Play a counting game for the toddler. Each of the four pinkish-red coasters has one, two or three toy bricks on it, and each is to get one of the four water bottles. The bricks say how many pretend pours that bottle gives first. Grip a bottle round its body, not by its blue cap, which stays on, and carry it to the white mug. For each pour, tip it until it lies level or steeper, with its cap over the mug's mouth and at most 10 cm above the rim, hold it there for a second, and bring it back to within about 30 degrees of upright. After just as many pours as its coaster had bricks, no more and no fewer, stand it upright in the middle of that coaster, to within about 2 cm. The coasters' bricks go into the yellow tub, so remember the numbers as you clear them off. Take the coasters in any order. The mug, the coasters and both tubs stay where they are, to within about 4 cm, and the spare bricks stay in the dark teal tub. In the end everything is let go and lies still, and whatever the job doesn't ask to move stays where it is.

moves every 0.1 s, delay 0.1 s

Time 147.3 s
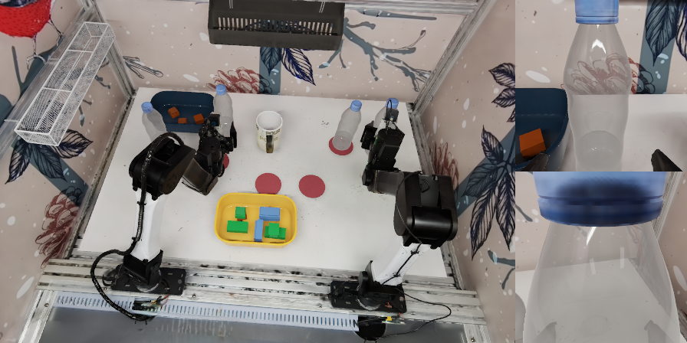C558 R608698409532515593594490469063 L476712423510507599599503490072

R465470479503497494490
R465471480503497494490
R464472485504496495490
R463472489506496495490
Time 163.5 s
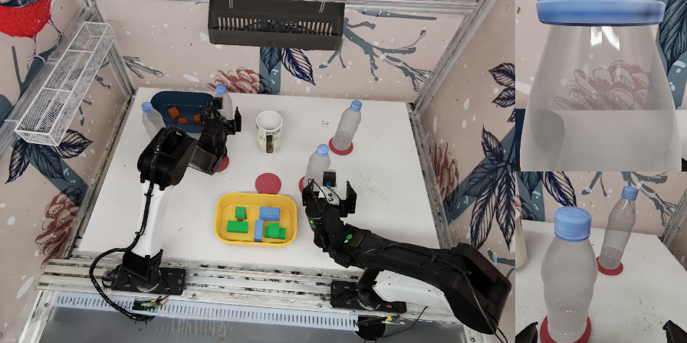C558 R563700359520516597597480483090 L477713442510507599599503490089

R499488503503501504500
R499490502502500503500
R500494501
R500498500
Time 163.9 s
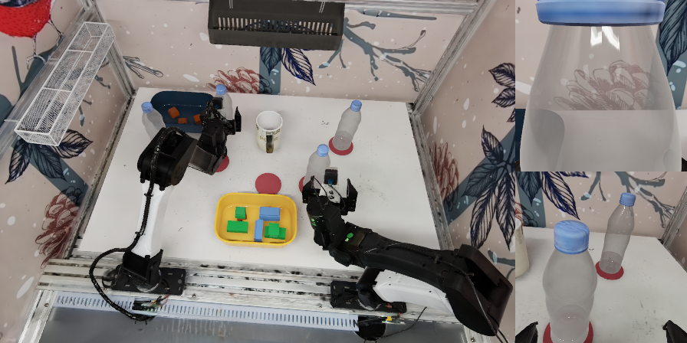C558 R563697360520514597597484482090 L477713442510507599599503490089

hold
hold
hold
L500500500500500500460
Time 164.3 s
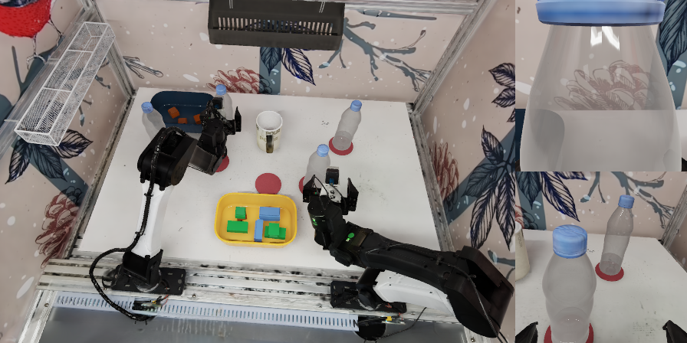C558 R563697360520514597597484482090 L477713442510507599599503490089

L500500500500500500460
L500500500500500500460
L500500500500500500460
L500500500500500500460
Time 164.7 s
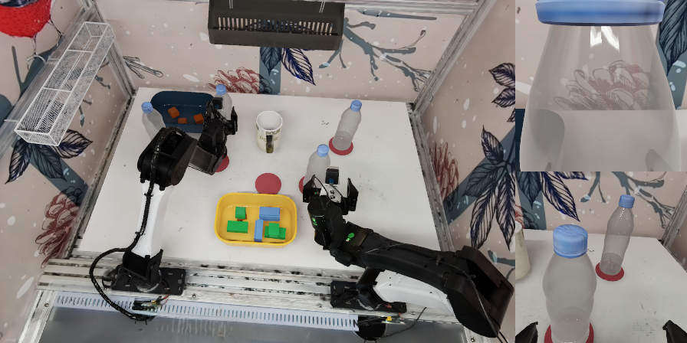C558 R563697360520514597597484482090 L477713442510507599599503490063

L500500500500500500460
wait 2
L500491500497500501490
L500483499495500502490
L507464497497502503490
L513444493500504503490
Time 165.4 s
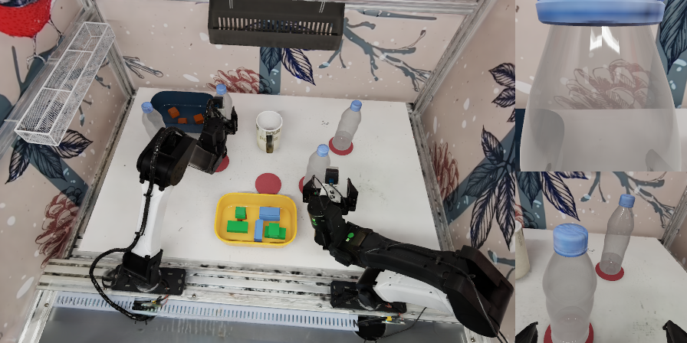C558 R563697360520514597597484482090 L477713442510511599599505490063

L529435485504509508490
L541428479508513513490
L538441481509512511490
L538450478508512514490
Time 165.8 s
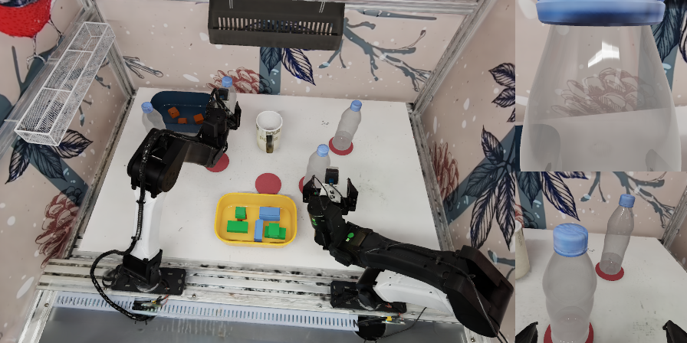C558 R563697360520515597597484482090 L485700438517512598597514481063

L534456477508512517490
L522462482507508513490
L512463486508505508490
L504468491507503503490
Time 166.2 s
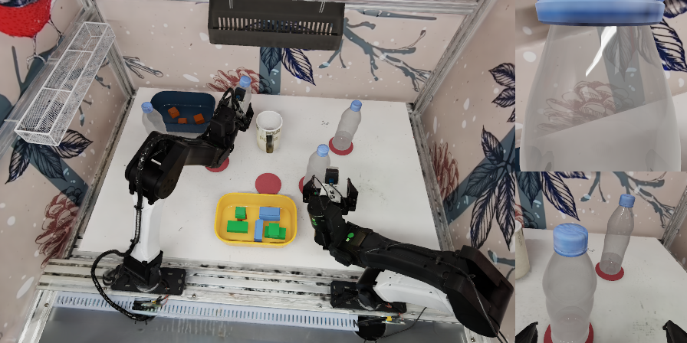C558 R563697360520515597597484482090 L492696434524513596592527473063

L502473492506502501490
L502473492506502500490
L502472492506502499490
L501473494506501498490
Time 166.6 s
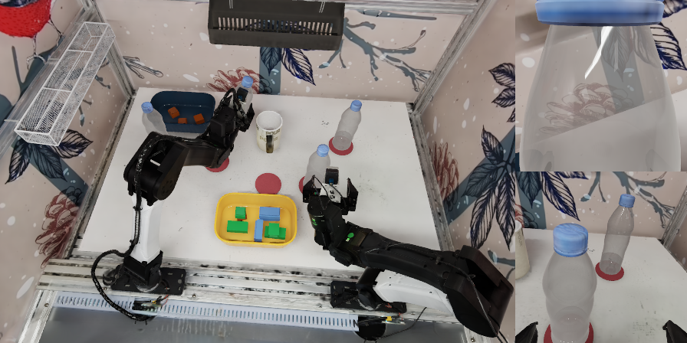C558 R563697360520515597597484482090 L492695433525513596591530472063

L501477496505501498490
L502488498503500498490
L502497499
L501502500
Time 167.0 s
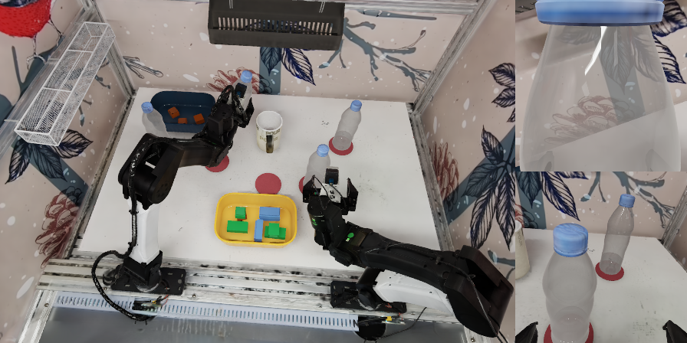C558 R563697360520515597597484482090 L493689432526509596592529473063

hold
L499502501
L499502501
L499503501
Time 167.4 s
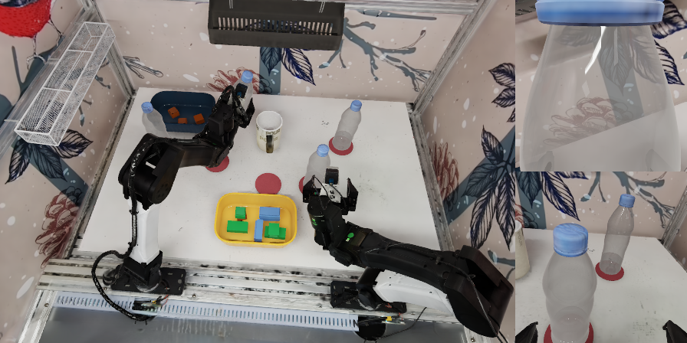C558 R563697360520515597597484482090 L493689432526508596592529473063

L499503501
L499504501
L499504501
L500504501
L500504501
L501504501
L500504501
L500504501
L500504501
L501503500
L501503500
hold
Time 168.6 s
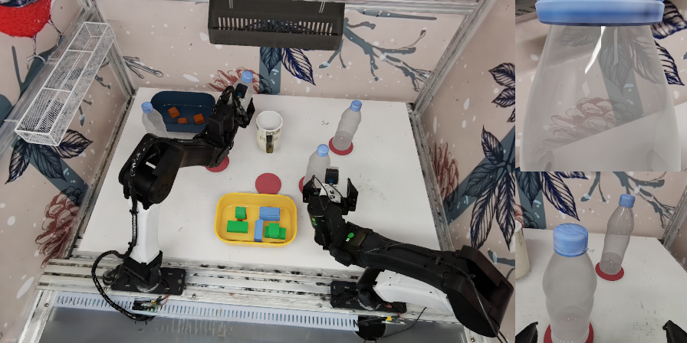C558 R563697360520515597597484482090 L493689432526508596592529473063

hold
hold
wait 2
L500500500503501511490
L500500500505501522490
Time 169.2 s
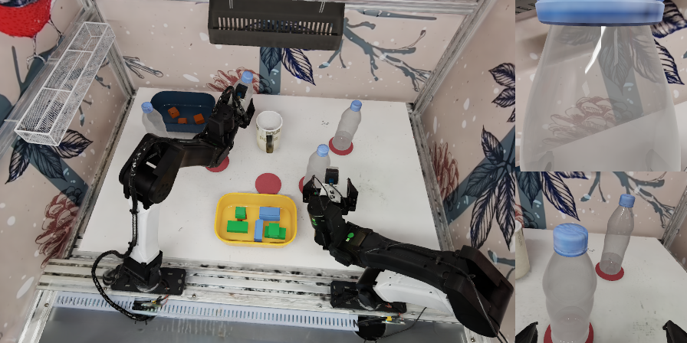C558 R563697360520515597597484482090 L493689432526508596591530472063

L500500500509502542490
L500500500512502557490
L500500500515503569490
L500499500516503575490
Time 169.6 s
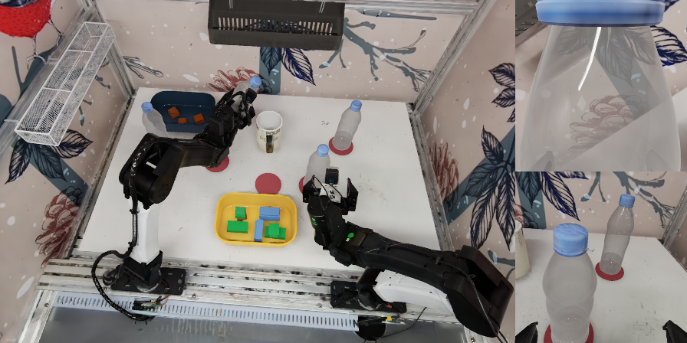C558 R563697360520515597597484482090 L492689432525509596569568476063

L500500500516503577490
L501499500516503576490
L500499500514502566490
L500499500512502555490
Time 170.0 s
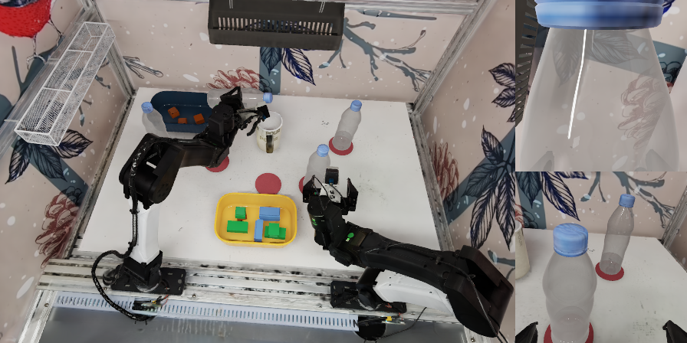C558 R563697360520515597597484482090 L492688432523508597507599490063

L500499500508501537490
L500499500505501522490
L500499500503500512490
L500499500501500507490
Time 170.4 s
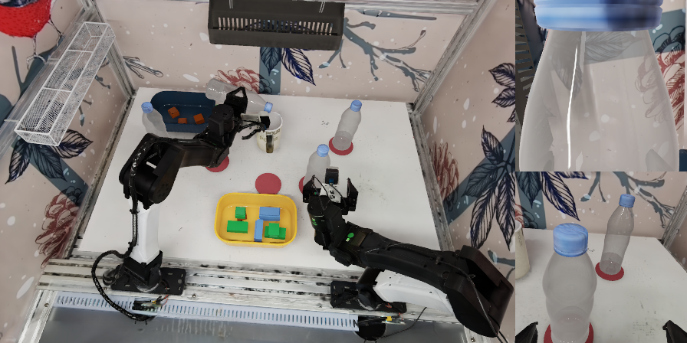C558 R563697360520515597597484482090 L492688432523508597479598497063

L500499500501500504490
hold
hold
hold
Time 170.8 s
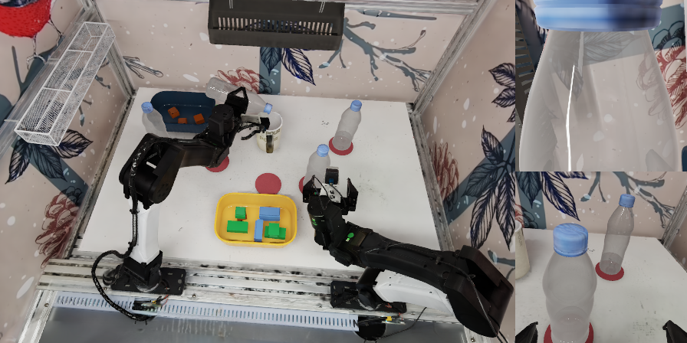C558 R563697360520515597597484482090 L492688432523508597476597498063

hold
hold
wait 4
L500499500498500489490
L500499500495499478490
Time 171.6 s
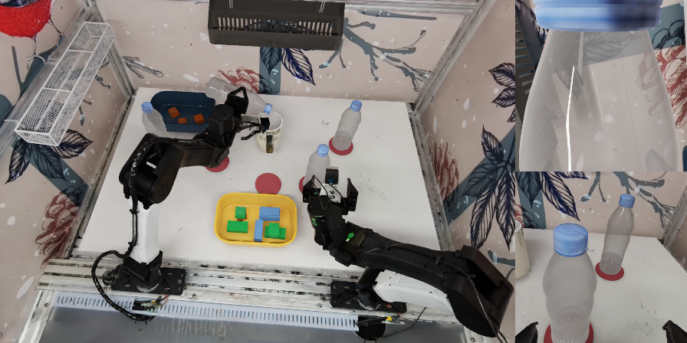C558 R563697360520515597597484482090 L492688432523508597476597498063

L500499500491499458490
L500499500488498443490
L500500500485498431490
L501499500484497425490
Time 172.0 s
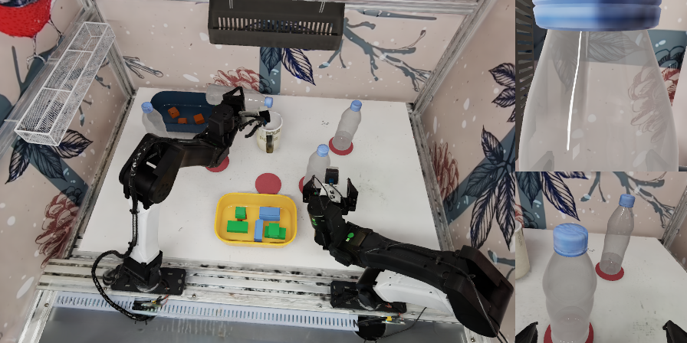C558 R563697360520515597597484482090 L492688432524508597520597487063

L500499500484497424490
L500499500484497424490
L500500500486498436490
L500500500489498447490
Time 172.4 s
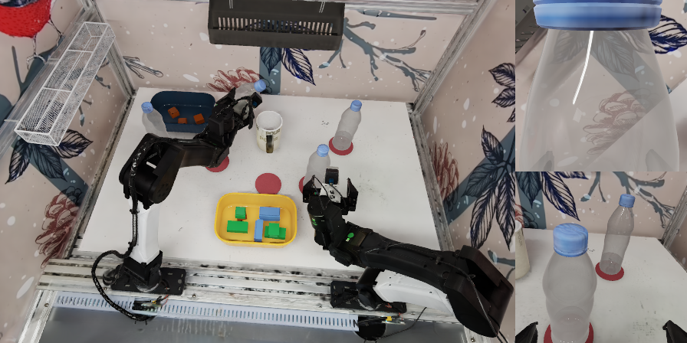C558 R563697360520515597597484482090 L493689432526508596577559475063

L500500500492499464490
L500500500495499477490
L500500500500500498490
L501500500503501515490
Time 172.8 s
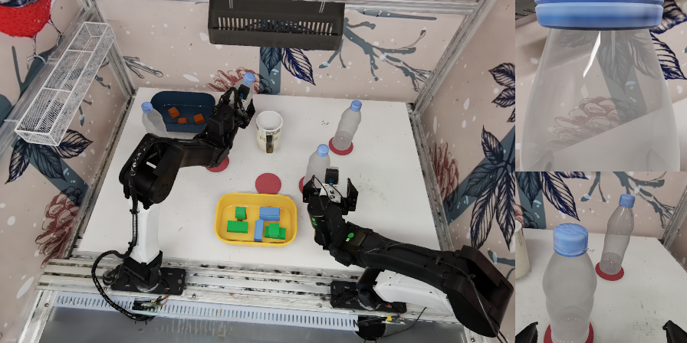C558 R563697360520515597597484482090 L493689432526508596590534473063

L500500500508502537490
L500500500512502554490
L500500500514502567490
L501500500516503574490
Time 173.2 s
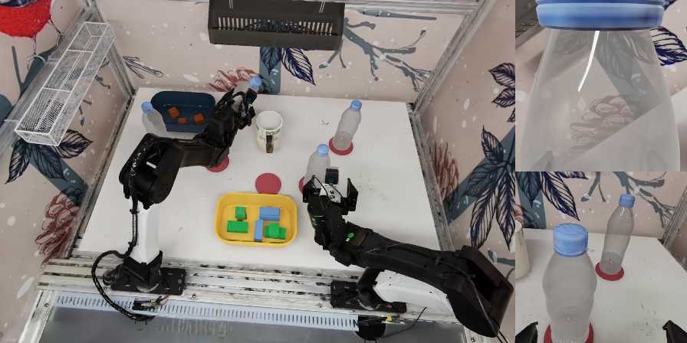C558 R563697360520515597597484482090 L492689432525509596568569476063

L500500500516503576490
L500500500516503575490
L500499500514502565490
L500499500512502554490
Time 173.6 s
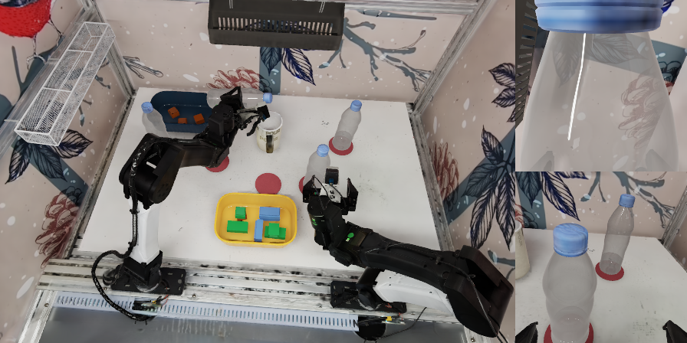C558 R563697360520515597597484482090 L492688432523508597507599490063

L500499500508501536490
L500499500505501522490
L500499500502500511490
L500500500501500506490
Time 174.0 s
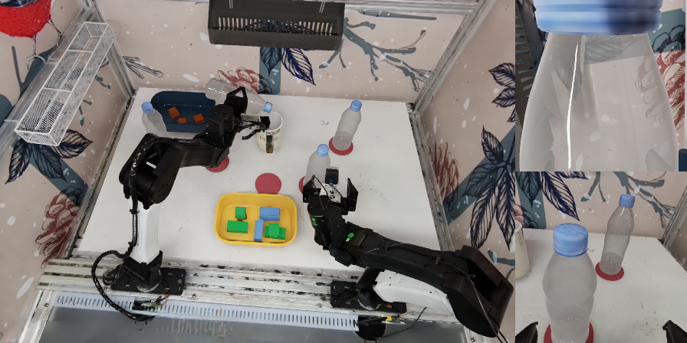C558 R563697360520515597597484482090 L492688432523508597478598497063

L500499500501500503490
hold
hold
hold
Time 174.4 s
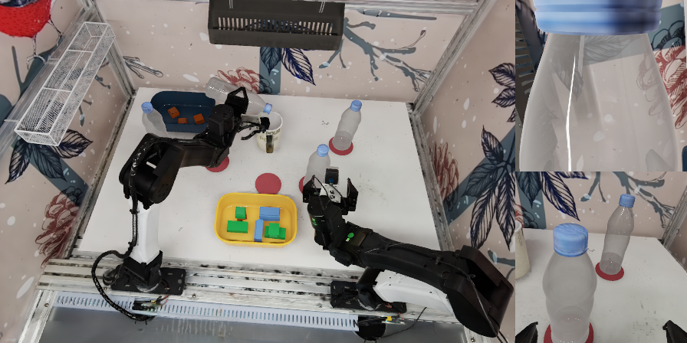C558 R563697360520515597597484482090 L492688432523508597475597498063

hold
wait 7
L500500500497500489490
L500500500495499478490
L500500500491499458490
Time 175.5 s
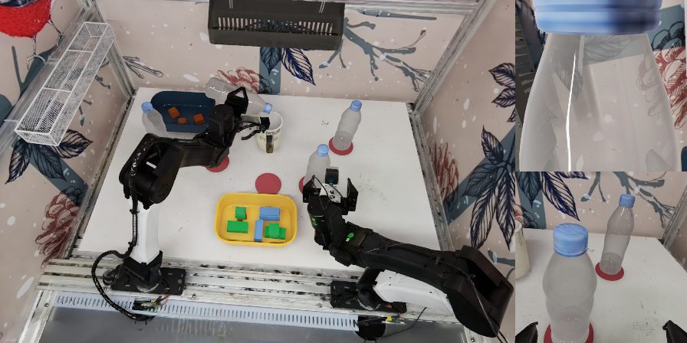C558 R563697360520515597597484482090 L492688432523508597482598496063

L500500500488498443490
L500500500485498432490
L501500500484497426490
L501500500484497424490
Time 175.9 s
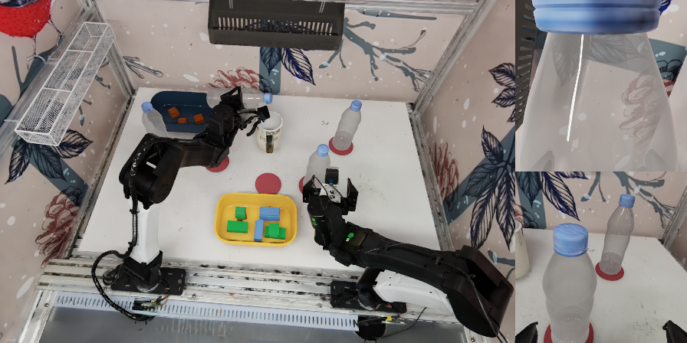C558 R563697360520515597597484482090 L492688432524508597537591483063

L501500500484497424490
L500500500486498435490
L500500500488498445490
L500500488492498463490
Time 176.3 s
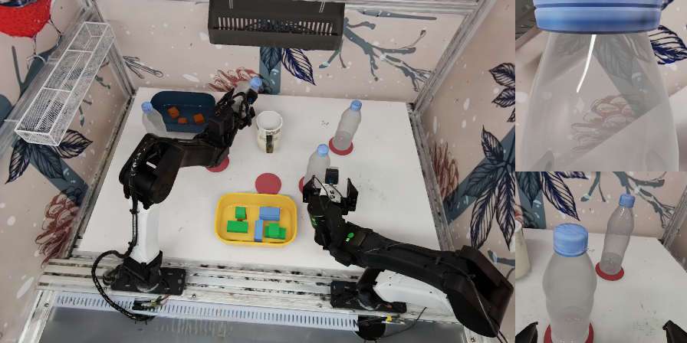C558 R563697360520515597597484482090 L493689432526508596584547473063

L500501476494498477490
L502503462496498487490
L504494455498499491490
L504482458502499492490
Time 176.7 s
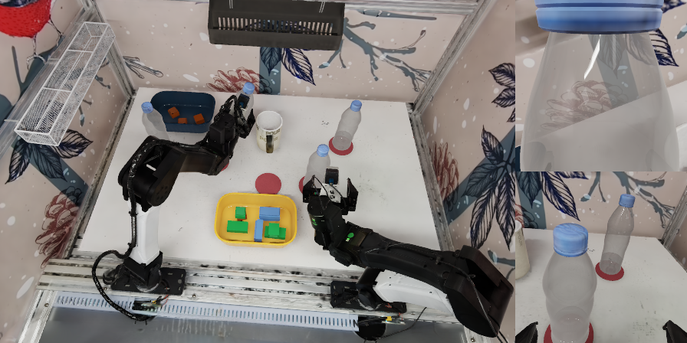C558 R563697360520515597597484482090 L494697422527515595590531470063

L505478460503500492490
L505482461503500492490
L506489458502500492490
L504491470502500494490
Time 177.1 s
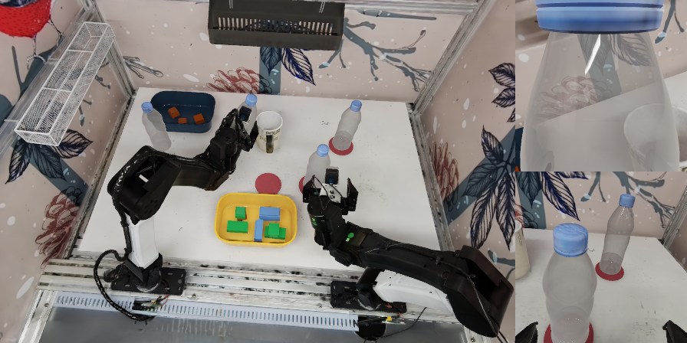C558 R563697360520515597597484482090 L498695409530514594591525467063

L507492471502501493490
L510493470502502492490
L513495464501503491490
L510493472502502492490
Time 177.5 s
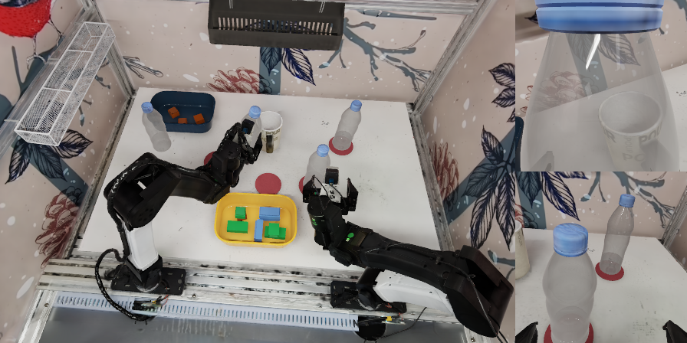C558 R563697360520515597597484482090 L502697399535513593591521463063

L514494474502502491490
L515496475502502489490
L519502471501503488490
L515503477501503491490
